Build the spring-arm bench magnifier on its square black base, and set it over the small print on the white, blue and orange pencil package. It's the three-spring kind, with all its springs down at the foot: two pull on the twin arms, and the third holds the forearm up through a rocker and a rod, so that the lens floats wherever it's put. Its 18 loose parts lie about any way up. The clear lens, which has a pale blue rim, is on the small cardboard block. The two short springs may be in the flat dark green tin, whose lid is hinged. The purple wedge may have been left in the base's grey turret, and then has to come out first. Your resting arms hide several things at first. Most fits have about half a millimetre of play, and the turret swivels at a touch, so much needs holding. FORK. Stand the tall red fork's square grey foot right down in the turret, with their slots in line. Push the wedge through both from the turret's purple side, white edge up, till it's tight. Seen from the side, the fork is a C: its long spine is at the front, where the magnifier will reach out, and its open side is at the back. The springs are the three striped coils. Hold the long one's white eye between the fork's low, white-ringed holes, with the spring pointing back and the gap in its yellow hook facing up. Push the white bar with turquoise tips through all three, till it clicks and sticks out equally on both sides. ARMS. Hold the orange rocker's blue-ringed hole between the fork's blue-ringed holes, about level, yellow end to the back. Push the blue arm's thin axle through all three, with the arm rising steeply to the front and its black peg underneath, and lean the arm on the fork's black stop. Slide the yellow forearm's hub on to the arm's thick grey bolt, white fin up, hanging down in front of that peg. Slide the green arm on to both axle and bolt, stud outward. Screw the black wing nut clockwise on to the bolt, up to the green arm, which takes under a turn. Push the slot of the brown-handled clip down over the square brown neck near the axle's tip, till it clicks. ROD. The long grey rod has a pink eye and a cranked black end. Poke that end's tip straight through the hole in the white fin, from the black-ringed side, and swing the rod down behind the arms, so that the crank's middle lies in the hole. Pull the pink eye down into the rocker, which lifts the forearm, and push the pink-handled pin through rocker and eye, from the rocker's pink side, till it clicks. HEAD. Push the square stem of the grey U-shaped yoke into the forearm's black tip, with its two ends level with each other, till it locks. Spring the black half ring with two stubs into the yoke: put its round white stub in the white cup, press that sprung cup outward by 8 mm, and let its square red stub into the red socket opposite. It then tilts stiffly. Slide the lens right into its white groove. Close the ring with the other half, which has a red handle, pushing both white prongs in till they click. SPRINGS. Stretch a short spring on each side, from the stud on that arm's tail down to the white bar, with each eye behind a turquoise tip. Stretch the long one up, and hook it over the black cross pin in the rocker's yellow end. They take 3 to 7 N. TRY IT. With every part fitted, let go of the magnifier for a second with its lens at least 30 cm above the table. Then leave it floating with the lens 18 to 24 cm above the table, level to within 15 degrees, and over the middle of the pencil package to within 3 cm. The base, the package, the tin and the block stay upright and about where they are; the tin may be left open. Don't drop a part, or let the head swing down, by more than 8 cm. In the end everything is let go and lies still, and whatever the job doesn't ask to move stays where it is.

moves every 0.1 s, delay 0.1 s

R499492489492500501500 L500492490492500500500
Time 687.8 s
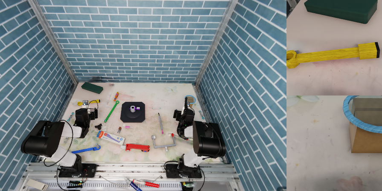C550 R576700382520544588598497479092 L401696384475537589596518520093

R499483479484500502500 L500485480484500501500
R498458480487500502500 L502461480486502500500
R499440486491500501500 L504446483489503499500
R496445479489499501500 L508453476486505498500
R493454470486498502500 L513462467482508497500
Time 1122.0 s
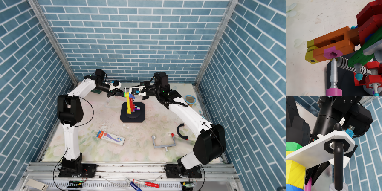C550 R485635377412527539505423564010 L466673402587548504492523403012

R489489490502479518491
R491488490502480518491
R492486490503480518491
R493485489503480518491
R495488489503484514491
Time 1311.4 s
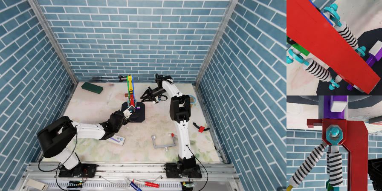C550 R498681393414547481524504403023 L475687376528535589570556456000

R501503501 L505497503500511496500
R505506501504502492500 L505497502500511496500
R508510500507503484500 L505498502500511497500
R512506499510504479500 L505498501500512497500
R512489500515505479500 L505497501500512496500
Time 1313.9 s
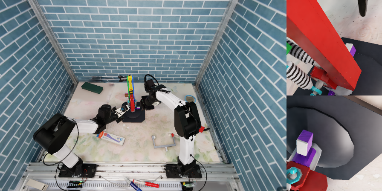C550 R499689380455589511534528410023 L473691377565538566552542426000

R501480508509501501500 L502498499502503499500
R500481507508501501500 L501498499
R500487505506501500500
R500496503
R499501501
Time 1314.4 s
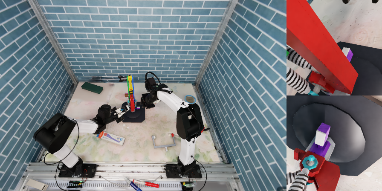C550 R500684382455587519533535412023 L474690377567536565550543425000

R499502501
R499502500
R499502500
R500502500
hold
R500502500
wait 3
R496503496502498499500 L498500499500504499500
R492504491505497497500 L496500497499508498500
R490504488507496495500 L495500493499513496500
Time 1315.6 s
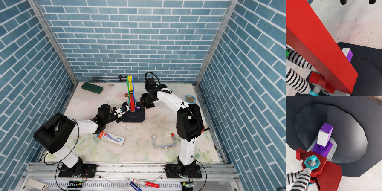C550 R499684381456588519534536413023 L474690377568536564549543424000

R490499488510495495500 L497499489499517494500
R492492493513496496500 L499497482500521493500
R495489495514497496500 L500494478501524491500
R495491495515497495500 L495497475498526491500
R494492495516496495500 L490500474495526490500
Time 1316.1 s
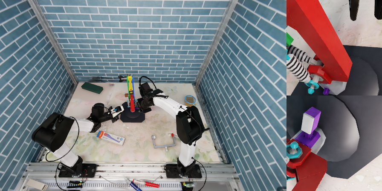C550 R494687375460588524542541419023 L469690375580531552539538416000

R493492494517496495500 L491506486491522491500
R493491494518496495500 L495512496486519493500
R493489495519496495500 L502513507483517493500
R494487495521497496500 L503508513483516493500
R494486495522498496500 L502508512483515492500
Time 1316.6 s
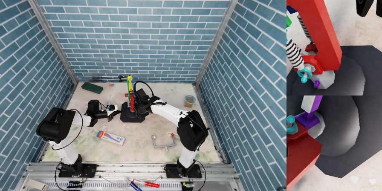C550 R490687369464586535550550429023 L464693377591527532525526407000

R495485494523499496500 L501509509482514492500
R493487499523501496500 L499509510481513491500
R493489503523503496500 L498508512480512490500
R494492511522505496500 L503506513485510492500
R495494515521507496500 L508506512489507494500
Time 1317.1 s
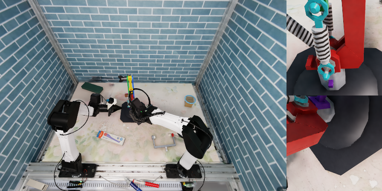C550 R486687364468579551557560443023 L463696387596523518516510402000

R495493518521509497500 L509503503492506496500
R495496518520510497500 L507501498493504497500
R495500516519511496500 L505499495494504497500
R497503514518511496500 L505499494494504497500
R498501512518512497500 L505499495495504498500
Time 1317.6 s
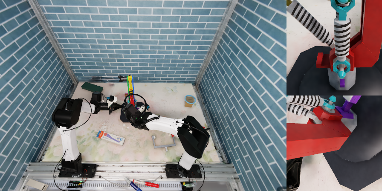C550 R482687367474568569557568454023 L464698390596522515515505401000

R499498511518513498500 L505499495495504498500
R499496509519514499500 L504500495495503498500
R500496508519514500500 L503501495496502499500
R502495505520515500500 L502502496497501499500
R504494503521516501500 L501502498
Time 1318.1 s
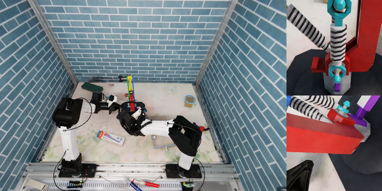C550 R479688367484554582554575462023 L465697389597520512512502401000

R505493499522517502500
R506493495522518502500
R507495495518515502500
R508497496513511501500
R509499498509509500500
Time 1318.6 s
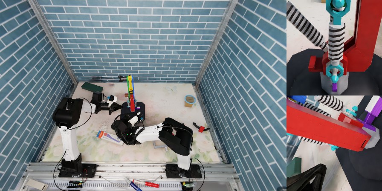C550 R477688364494534594549583473023 L465697389597520511512500401000

R508502498507507499500
R506505496505506498500
R505508494504504497500
R506508495504504497500
R507506497503504497500
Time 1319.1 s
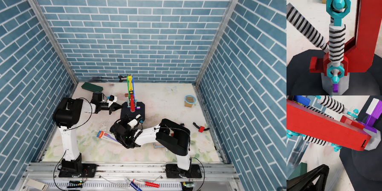C550 R476688363497530595548584476023 L465697389597520512512501401000

R507505499503504497500
R507503501502504497500
R507504501502504497500
R506504501502503497500
R506504501501503497500
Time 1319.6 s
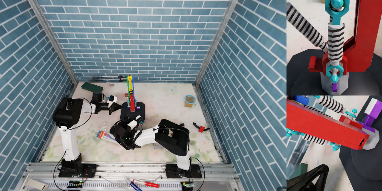C550 R477688362498528596548584476023 L465697389597520511512501401000

R505504500501503497500
R505502500501502498500
R503502500
R502501500
hold
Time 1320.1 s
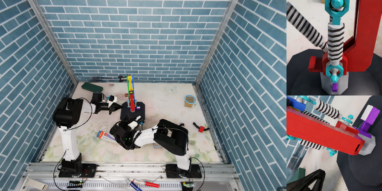C550 R478689362501527596549584476023 L465697389597520511512501401000

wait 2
L504500501
L509500501
L513500502
L514501503
L510502504
L507503505
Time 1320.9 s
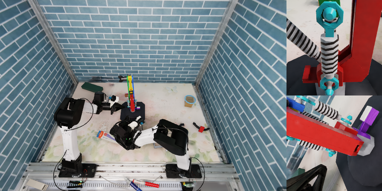C550 R478689362501527596549584476023 L469697388598519510510501400000

L507502506
L506502506
L506502505
L504501505
L504501506
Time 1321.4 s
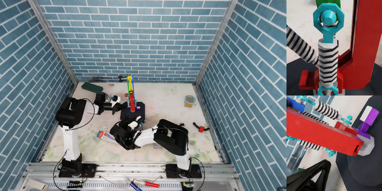C550 R478689362501527596549584476023 L471697388598519510510500401000

L504501506
L504501505
L504501506
L504500506
L504500506
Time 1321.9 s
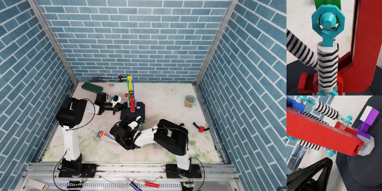C550 R478689362501527596550584476023 L472697388598519510510499401000

L503500506
L502500506
L502500506
L501500506
L501499506
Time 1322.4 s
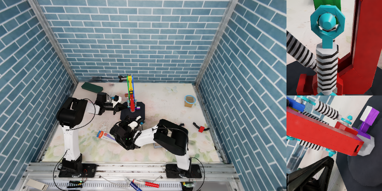C550 R478689362501527596549584476023 L473697388598519510510499401000

L501499506
L501499506
L501498505
L501498505
L501498505
L501498504
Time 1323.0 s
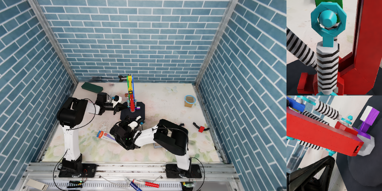C550 R478689362501527596549584476023 L473698388597520510511499401000

L501498504
L500498503
L500498503
L500498502
L500498501
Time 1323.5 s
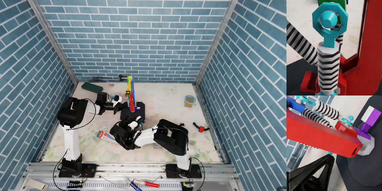C550 R478689362501527596549584476023 L473698389597520511512500401000

hold
hold
L501498500
L501498500
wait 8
R500500501500498494522 L498498499501501500520
R500501503500497489522 L496498499501501500520
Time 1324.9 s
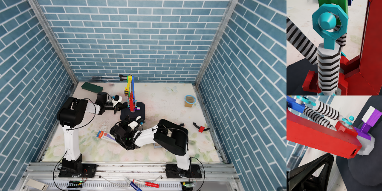C550 R478689362501527596550583476033 L473698390597520512512500401004

R500501504501496484512 L494498499500500500515
R499501505501495482500 L491499499
R500503507501495479500 L488499498
R502505509500494476500 L485499496
R502507509500494474500 L487499496
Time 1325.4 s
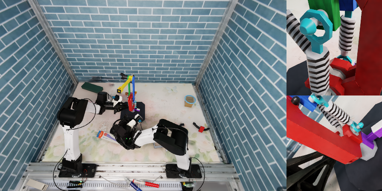C550 R478689363500526597565573480044 L473697390597520512511502401019

R502507509500494473500 L488499495
R501507509501494473500 L490499494496501500500
R501507509501494473500 L491500492495501500500
R502506510501494473500 L491500492495501500500
R502505510500493473500 L491500491495501499500
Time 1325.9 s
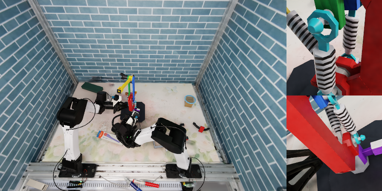C550 R479691366502526597586549485044 L472697391597520512512505401019

R502505510500493473500 L492500492495501499500
R501505509500494474500 L495500491496502499500
R501507509500494477500 L499502490496502499500
R501507509500495479500 L500503492497502499500
R501505509501496483500 L501502495
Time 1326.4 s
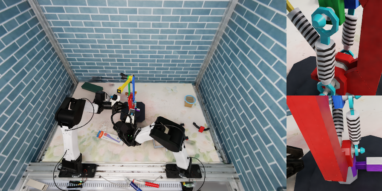C550 R480693370503526597598519492044 L470696390597520512512502401019

R500504509501496486500 L501500498
R499503509501497490500
R498503509500497493500
R499503510500499496500
R499503510
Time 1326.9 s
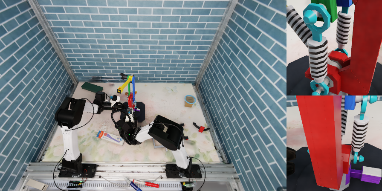C550 R482694373503525597600502496044 L470697389597520511511500401019

R499503510
R497500508
R496498506
R495497504501500503500
R495497504501500503500
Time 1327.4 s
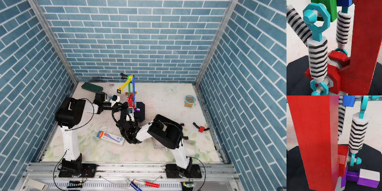C550 R483696375504526596600499496044 L470697389597520511511500401019

R495497504501500503500
R495497504501500503500
R495497503501500503500
R496496503501500503500
R497496502
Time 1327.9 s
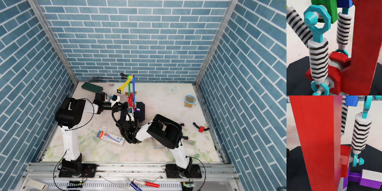C550 R482696375504526597600500496044 L470697389597520511511501401019

R499498501
hold
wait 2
R505505499499508498500
R510510498498515496500
R504507501499517496500
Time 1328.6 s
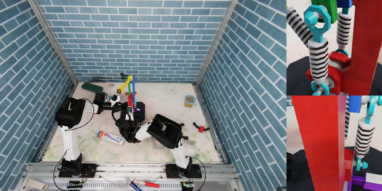C550 R481695377507526596600503492044 L470697389597520511511501401019

R501504502500516496500
R502503498500511495500
R503502499500508496500
R505502502500506495500
R504502503500505496500
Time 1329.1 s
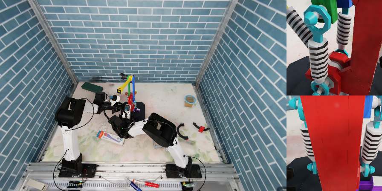C550 R478695379517526595598505481044 L470697389597520511511501401019

R506503505501504495500
R509504504500503495500
R510504506500503495500
R510503507501503495500
R509504506501502496500
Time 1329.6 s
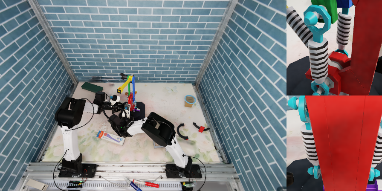C550 R478696382519526595598504479044 L470697389597520511511501401019

R508504505500502496500
R508504504500502496500
R507505502499502496500
R505505500499501496500
R504504498499501496500
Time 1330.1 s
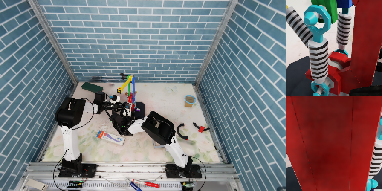C550 R480697384521525594597504477044 L470697389597520511511501401019

R503503498500500496500
R503503498500500496500
R503503498499500496500
R504504497499501496500
R504504497499501497500
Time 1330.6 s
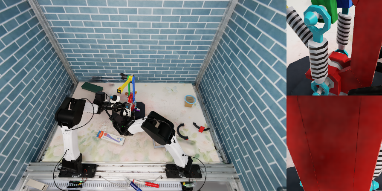C550 R480696384521525594597503477044 L470697389597520511511501401019

R504504498499501497500
R504503499
R504502499
R503501499
R502500499
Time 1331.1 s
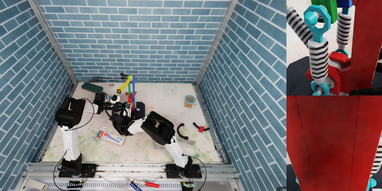C550 R481697384522525594597501477044 L470697389597520511511501401019

hold
hold
R501500500500500500467
R500500500500500500467
R500500500500500500482
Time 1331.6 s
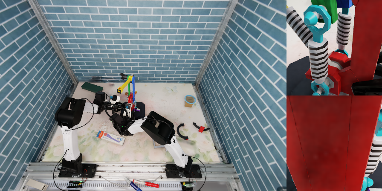C550 R481697384523525594597500477026 L470697389597520511511501401019

R501499500500500500491
R500499500500500500491
R500499500500500500491
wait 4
R501500500500496500490
R502500500501493500490
R503500499500489500490
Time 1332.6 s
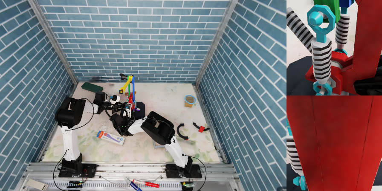C550 R481697384521525594598501478022 L470697389597520511511501401019

R503500500499487499490
R503500500499486499490
R502500500499486499490
R502500500499486499490
R502500500499486499490
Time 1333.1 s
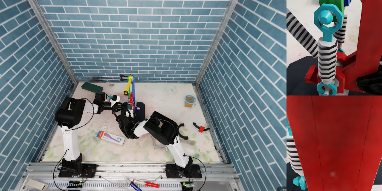C550 R482697384507524597600501492022 L470697389597520511511501401019

R502500500499486499490
R502500500500486499490
R502500500500485499490
R502500500500485499490
R501500500499489499490
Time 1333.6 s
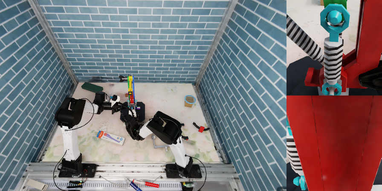C550 R483697384492524597600501508022 L470697389597520511511501401019

R500500500499493499490
R500500500499496499490
R500500500499497499490
R500500500499497499490
R500500500499497499490 L502501500
